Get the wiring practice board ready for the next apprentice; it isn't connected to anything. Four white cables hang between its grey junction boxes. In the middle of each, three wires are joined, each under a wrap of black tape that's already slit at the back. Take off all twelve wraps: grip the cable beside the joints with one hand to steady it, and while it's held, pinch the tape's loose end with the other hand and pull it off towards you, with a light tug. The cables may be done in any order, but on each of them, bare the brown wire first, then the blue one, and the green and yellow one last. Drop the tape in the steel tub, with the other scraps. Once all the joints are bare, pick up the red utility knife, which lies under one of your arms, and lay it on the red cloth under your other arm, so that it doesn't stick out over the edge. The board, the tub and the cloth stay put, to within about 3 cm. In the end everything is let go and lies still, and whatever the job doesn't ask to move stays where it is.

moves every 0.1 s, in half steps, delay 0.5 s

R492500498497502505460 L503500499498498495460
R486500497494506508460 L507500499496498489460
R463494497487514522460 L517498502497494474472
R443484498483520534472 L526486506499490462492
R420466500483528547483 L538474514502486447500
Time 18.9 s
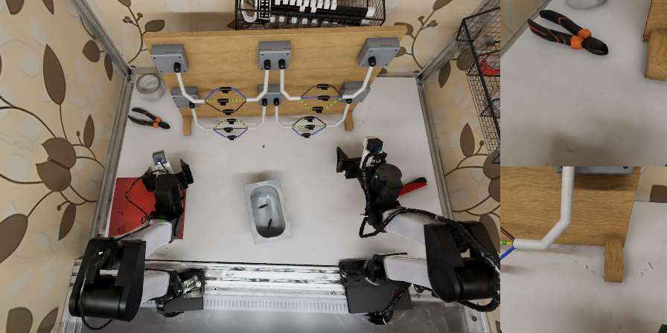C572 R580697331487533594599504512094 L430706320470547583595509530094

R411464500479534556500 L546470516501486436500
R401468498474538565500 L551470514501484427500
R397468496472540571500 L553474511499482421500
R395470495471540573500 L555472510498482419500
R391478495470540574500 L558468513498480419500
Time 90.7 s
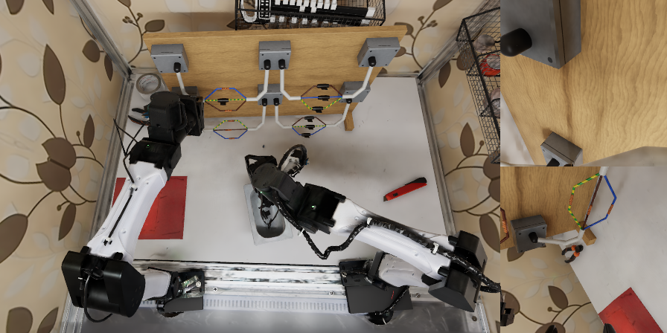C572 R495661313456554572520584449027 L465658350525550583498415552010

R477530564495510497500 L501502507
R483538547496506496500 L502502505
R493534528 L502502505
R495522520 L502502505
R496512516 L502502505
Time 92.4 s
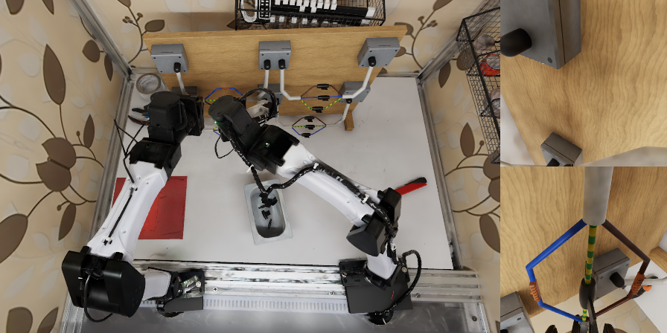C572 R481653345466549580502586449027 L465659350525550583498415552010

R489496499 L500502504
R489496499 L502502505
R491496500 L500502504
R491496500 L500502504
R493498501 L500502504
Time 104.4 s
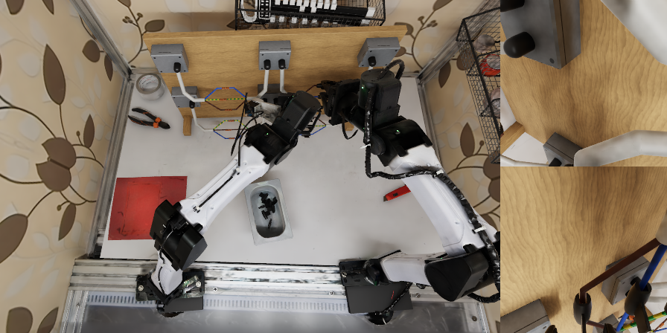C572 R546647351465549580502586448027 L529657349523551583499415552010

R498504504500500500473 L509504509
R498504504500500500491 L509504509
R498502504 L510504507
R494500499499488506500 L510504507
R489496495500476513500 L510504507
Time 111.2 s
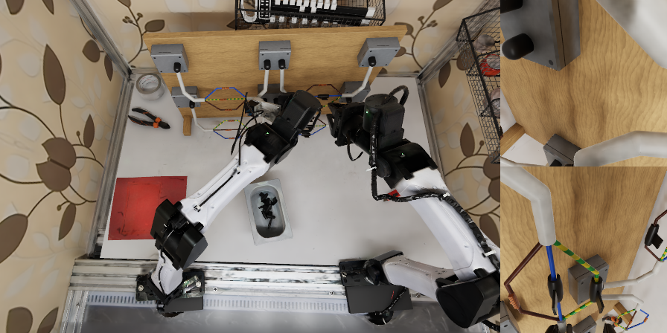C572 R552657340468554578502582443027 L529658350523551583500415552010

R486470520512494504500 L511502505
R483486525510494503500 L509502504
R483504530505496503500 L509502504
R483516530 L511502505
R486514524 L509502504
R488508519500498500500 L509502504
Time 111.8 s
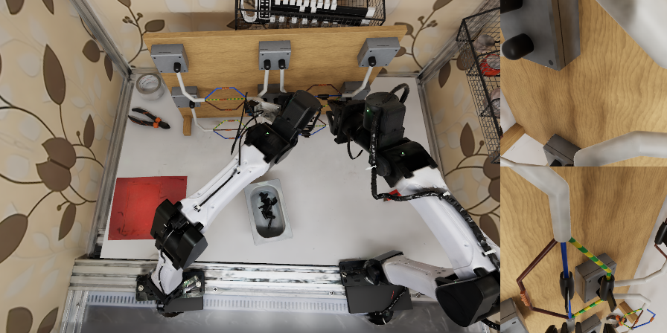C572 R551653342466550580501585447027 L529658350523551583500415552010

R493498510 L509502504
R496494504 L509502504
L509502504
L509502504
L509502504
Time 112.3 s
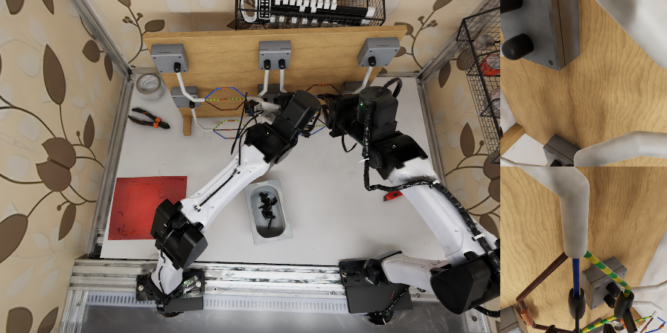C572 R548656347466550580501585447027 L529658350523551583500415552010

L509502504
L509502504
L509502504
R499500502500498500473 L509502504
R500502504500498500473 L509502504
R500502504500498500491 L509502504
R498502504 L509502504
R496500500500490504500 L509502504
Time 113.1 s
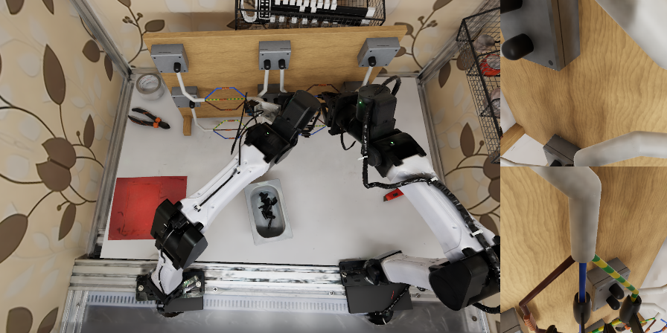C572 R548655348465549580501585448027 L529658350523551583500415552010

R494498495501478512500 L509502504
R493496492501468516500 L509502504
R491494487501462521500 L510502503
R494482457501468516500 L510502503
R500472428498476513500 L510502503
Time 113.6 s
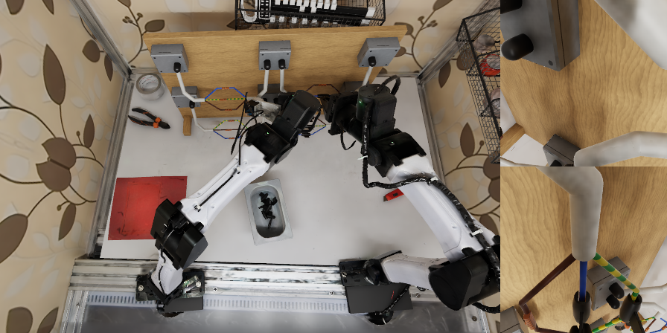C572 R548655348464549579502585448001 L529658350523551583500415552010

R498474383497484501500 L510502503
R494478341495490493500 L509502504
R478520337496492485500 L509502504
R464570357495492478500 L509502504
R458616383490498471500 L510502503
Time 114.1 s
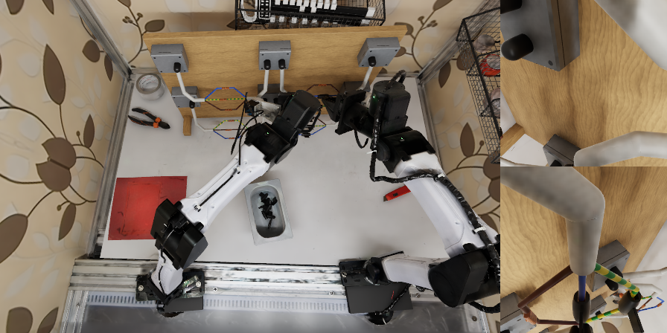C572 R549655347449546573501585447001 L529658350523551583500415552010

R456626400489502468500 L509502504
R449610410495504469500 L510502503
R445596417500506473500 L510502503
R439588425503508477500 L510502503
R436586430504508479500 L510502503
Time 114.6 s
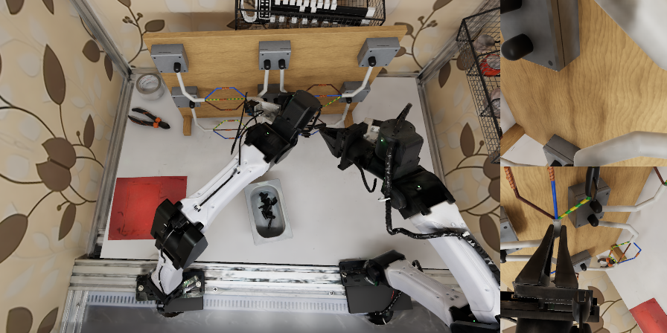C572 R540655317443547567512586450001 L529658350523551583500415552010

R438588440501510480500 L510502503
R446586447501510480500 L510502503
R465568463500510487500 L510502503
R480554472499508488500 L510502503
R501532489501510494500 L510502503
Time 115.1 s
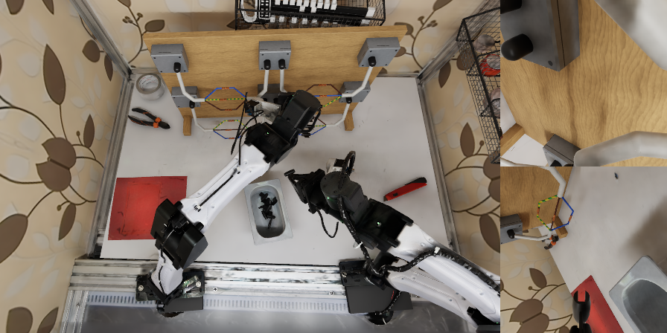C572 R521674295445559558535580452001 L529658350523551583500415552010

R512522499500510496500 L510502503
R516514504502510496500 L510502503
R518514504502510496500 L510502503
R518516504500510496500 L510502503
R519516503500508496500 L510502503
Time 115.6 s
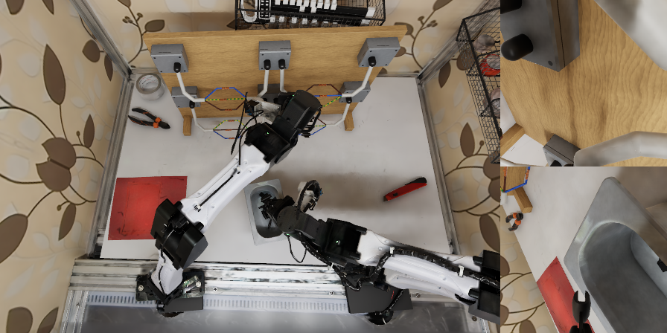C572 R510686285449565556544576452001 L529658350523551583500415552010

R516516499500506496500 L510502503
R512512499500504496500 L510502503
R507504499 L510502503
R504500500 L510502503
L510502503
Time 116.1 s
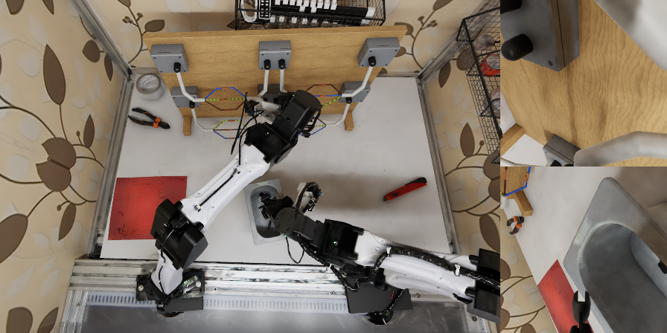C572 R510686285450565557543576451001 L529658350523551583500415552010

L510502503
L510502503
L510502503
L510502503
L510502503
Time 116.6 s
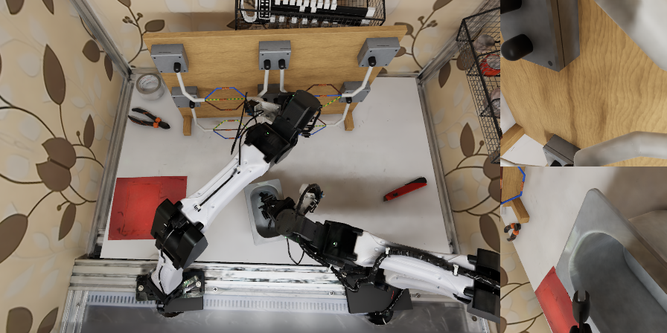C572 R512687285452565559543576451001 L529658350523551583500415552010

L510502503
L510502503
R498498499499500502527 L510502503
R498498499499500502527 L510502503
R505494507499502502518 L510502503
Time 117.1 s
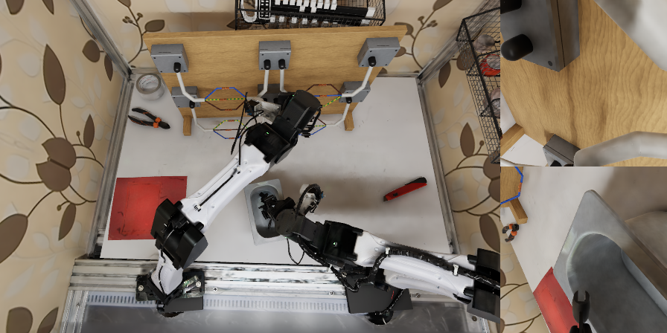C572 R512688285452566558543575451001 L529658350523551583500415552010

R513488515 L510502503
R530472539501508507500 L510502503
R546462561502510510500 L510502503
R562446582503514513500 L510502503
R568438592503514513500 L510502503
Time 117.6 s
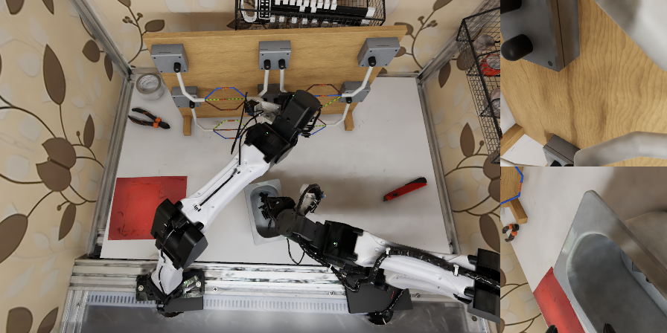C572 R512687285452566558543575451027 L529658350523551583500415552010

R573430601504514515500 L510502503
R570416606506512519500 L510502503
R568406610510512521500 L510502503
R567402609510510521500 L510502503
R558408609511510519500 L510502503
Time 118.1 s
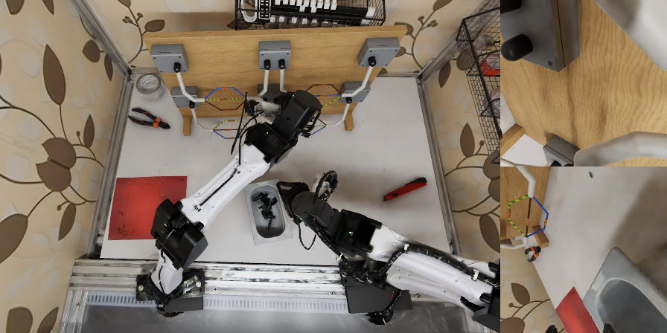C572 R524680298456561566530579447027 L529658350523551583500415552010

R551422613509510518500 L510500503
R530456602505506512500 L510502503
R515476592506502510500 L510502503
R494490566506498505500 L510502503
R486492551509496504500 L510500503
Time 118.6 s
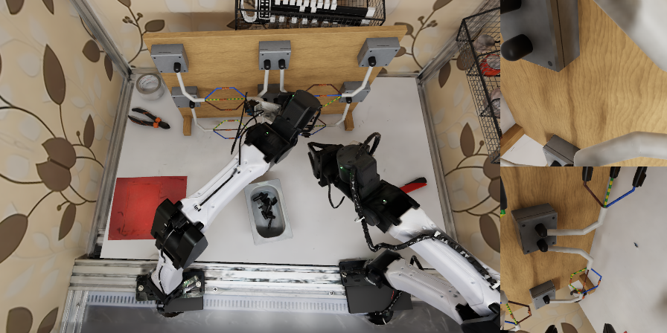C572 R543663322463552577509584447027 L529658350523551583500415552010

R484484532510494503500 L510500503
R488478525510494503500 L510502503
R489476521510494503500 L510500503
R490476520510494503500 L510502503
R490478520508494502500 L510502503
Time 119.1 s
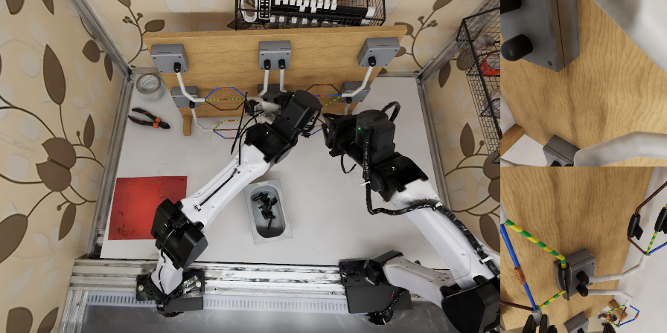C572 R549663336467553578502583445027 L529658350523551583500415552010

R490478520508496502500 L510500503
R488482530510496503500 L510502503
R486490533510496503500 L510500503
R484500537505498503500 L510500503
R484506537 L510500503
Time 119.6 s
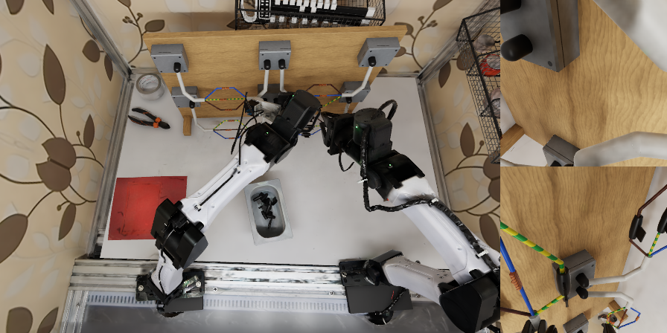C572 R548663337467552578502584445027 L529658350523551583500415552010

R487502531 L510500503
R490504524 L510500503
R493498514 L510500503
R495494511 L510502503
R496494507 L510500503
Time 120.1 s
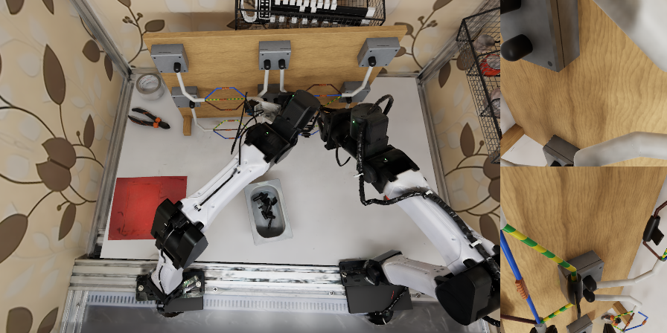C572 R546663342465551579502585447027 L529658350523551583500415552010

R496496507 L510500503
R497496505 L510500503
R497498505 L510500503
R497498505 L511500501
R498498504 L511502501
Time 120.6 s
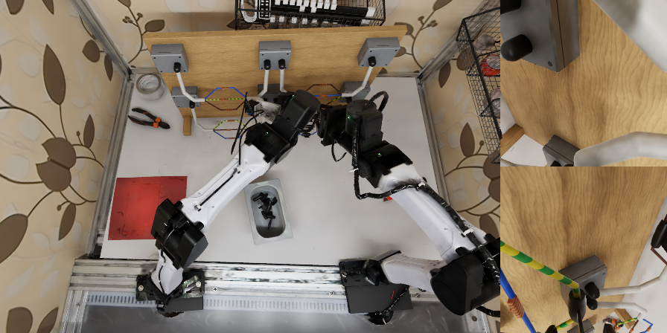C572 R545664344465550580502585448027 L529658350523551583500415552010

R499498502 L510500503
R501496503 L510500503
L511500501
L511500501
L510502503
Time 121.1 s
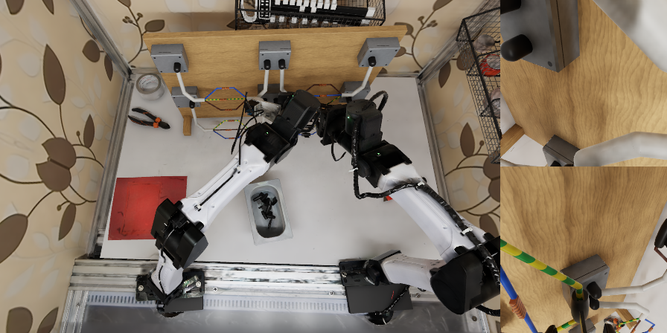C572 R545664345465549580502585448027 L529658350523551583500415552010

L511500501
L511500501
R501504498498500499473 L511500501
R500502500498500499473 L510500503
R500502500498500499491 L511500501
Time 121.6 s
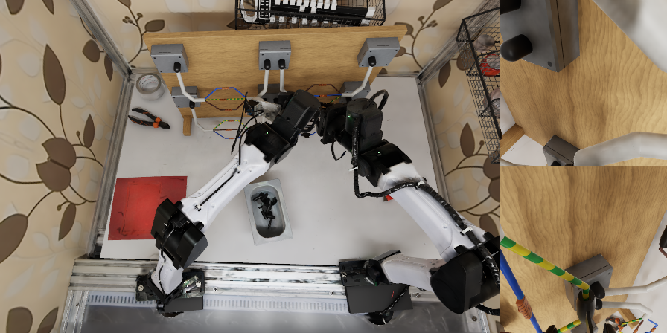C572 R545663345465548580501586449027 L529658350523551583500415552010

L509500500
R496498496500488504500 L511500501
R491494491501476512500 L511500501
R491492487500466518500 L509500500
R489490481501458521500 L509500500
R497478443499468515500 L509500500
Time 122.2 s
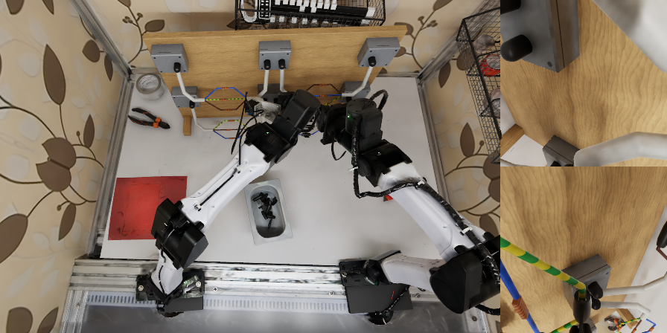C572 R545664345465549580501585448001 L529658351523550583500414552010

R504466406498480508500 L509500500
R501476358496488496500 L509500500
R496488315494488486500 L510502503
R480534316494488477500 L510502503
R474588337491490469500 L510500503
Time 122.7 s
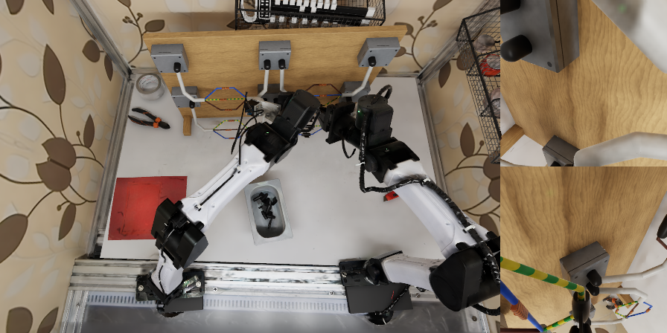C572 R545663345449547572501584447001 L529658351523550583500414552010

R467624363487496462500 L510502503
R462622378492500462500 L510502503
R440600401499502466500 L510502503
R425588418501504471500 L510500503
R417580439501506476500 L510500503
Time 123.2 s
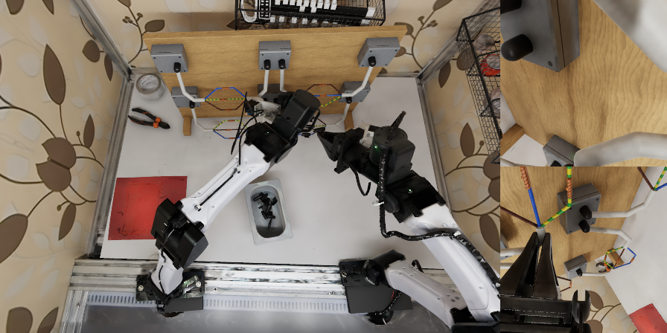C572 R541658315443546568510587451001 L529658350523551583500415552010

R415578451500506478500 L510500503
R439560465501506485500 L511502501
R454536475500506491500 L510500503
R479506492503508499500 L511500501
R493496501504508502500 L511502501
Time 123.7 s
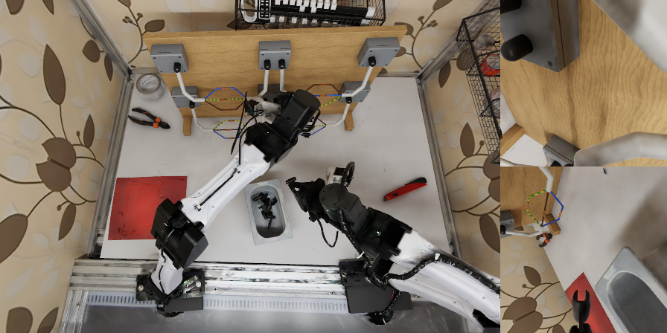C572 R521678291446561558537579451001 L529658350523551583500415552010

R504494502504508502500 L510500503
R506498501502506501500 L508500502
R507500499502506501500 L511500501
R507500499503506499500 L511500501
R507500499 L511500501
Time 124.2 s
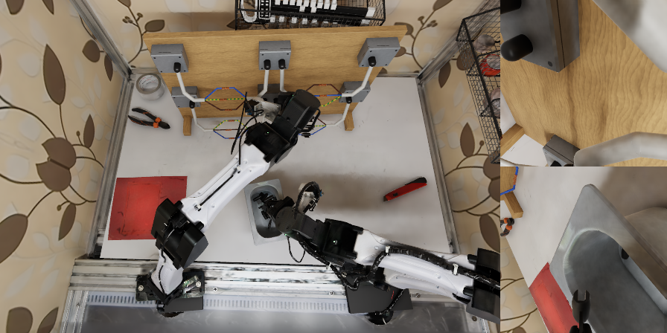C572 R511688285450567556545575451001 L529658350523551583500415552010

R507502499 L511500501
R507502499 L508502502
R505502498 L511500501
R504504497 L511500501
R504504497 L511500501
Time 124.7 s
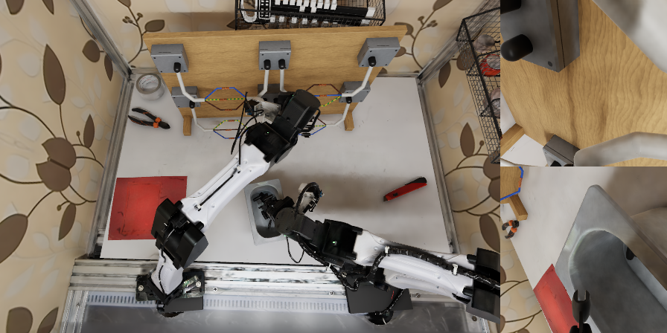C572 R511687285451566558543576451001 L529658350523551583500415552010

R504504497 L509500500
R504504497 L509500500
R504504497 L511500501
R504504497 L511502501
R504502497 L509500500
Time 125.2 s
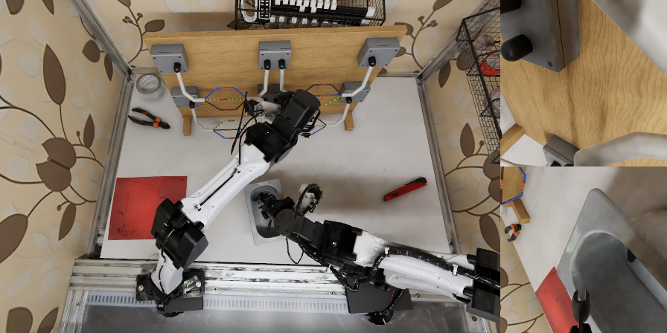C572 R511687285452565559543576451001 L529658350523551583500415552010

L509500500
L509500500
L509500500
L509500500
R500500500500500500527 L509500500502502496538
R500500500500500500527 L509500500502502496538
R507498508499500502518 L504496488501502498526
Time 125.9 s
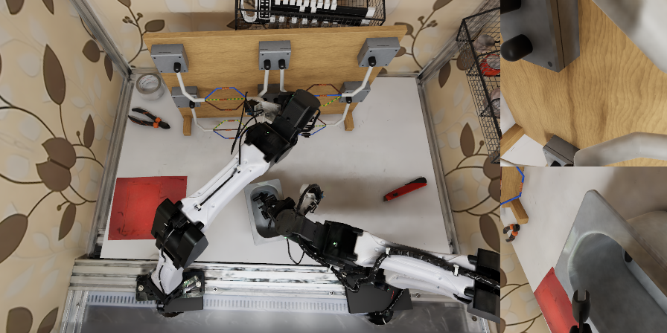C572 R512687285452566559543576451001 L529658350523551583500415552010

R515498514500502504500 L488496474
R538494537501506507500 L475492443496498507500
R557490557503510513500 L463482417496496507500
R573482583505514518500 L459482406502496501500
R578476595507512521500 L461490407506494496500
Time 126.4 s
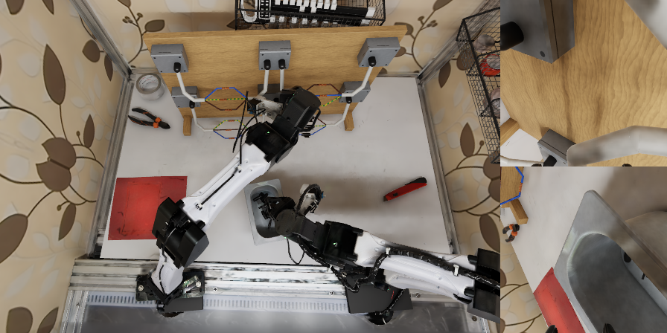C572 R512688285452566559543575451027 L531657351526548584498414550046

R577468610510512525500 L469550436507492495500
R573464619514510527500 L479596465509490491500
R563460629516510526500 L487622489508490493500
R555458637519510525500 L493620501508492493500
R542466641516510521500 L505594518508492493500
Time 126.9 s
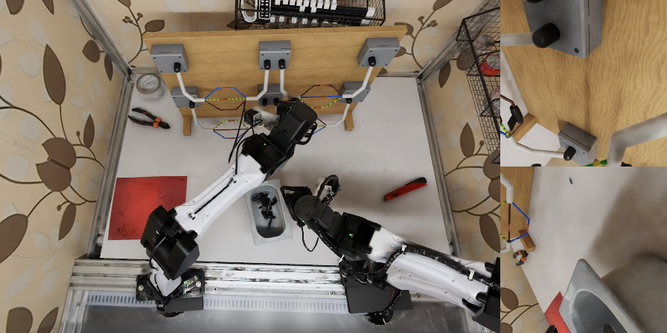C572 R527687297457563565531578445027 L528661340527551582501415552046

R533458646519510521500 L505582527506494496500
R514458634520506519500 L500552527503494499500
R503468615520504514500 L494530521501494503500
R490484580513498509500 L487510513500494504500
R485494553511496505500 L488498507500494504500
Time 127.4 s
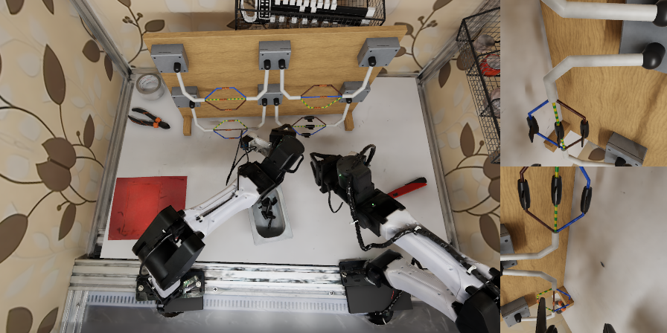C572 R548687322465557574511581443027 L526686336527550582500415552046

R488488534509496504500 L492494503
R491482527509496504500 L491496500
R492476525511496505500 L489498499
R492476525511496505500 L489500499
R493478523509496504500 L489500499
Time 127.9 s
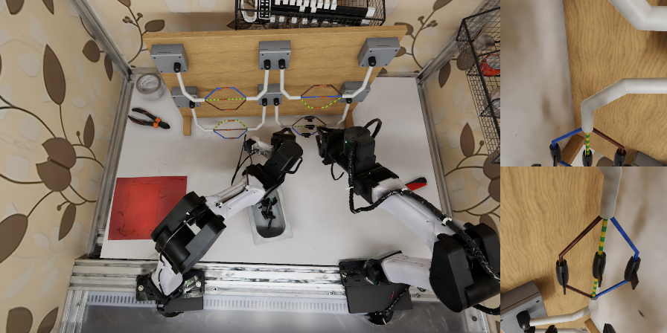C572 R551688340467553578503583445027 L528695340527549583499414551046

R494482521509498504500 L489500499
R496484518507498504500 L492500498
R496490512 L495500497
R499494506 L496498498
R499498502 L499496497
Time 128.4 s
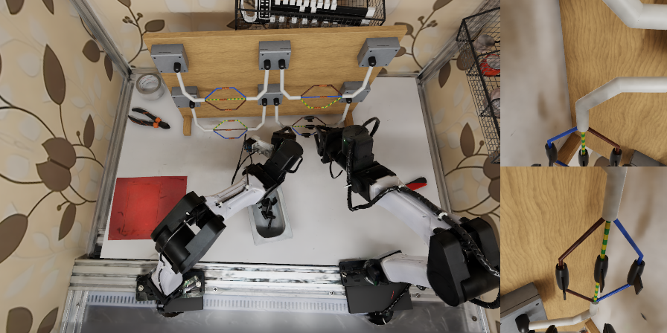C572 R550688341466552578502584446027 L528694340527549583499414551046

L501494498
L503494499
L500494500
L500494500
L500494500
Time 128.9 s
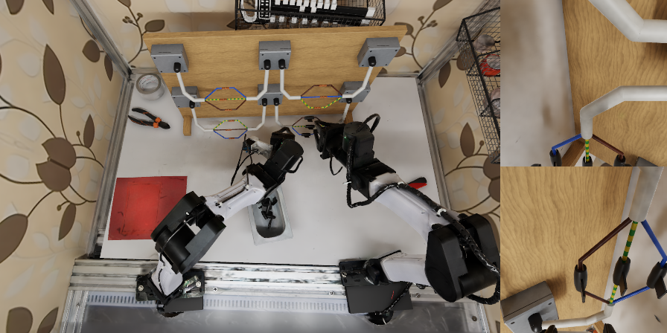C572 R549685343464549580501586448027 L526695340524550583500414552046

L503494499
L503494499
L500494500
L500494500
L500494500
L503494499
L500494500
L500494500
L500494500
L503496499
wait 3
L505504509
L507508517501502498500
L515516532
